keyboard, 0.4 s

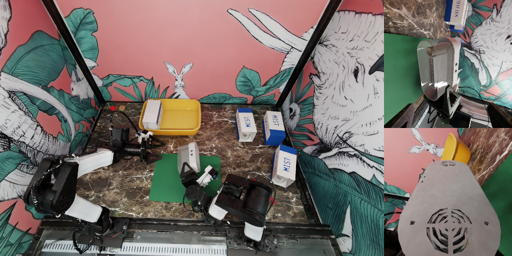R -19 776 358, -25 17 95, 33 94 -8, 61. L -142 720 415, 96 27 9, 26 -95 16, 94. Camera 878, 0 80 60, 100 0 0

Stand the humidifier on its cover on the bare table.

R> a2 r5 w4 k1 e1 j9 x41 L> f1
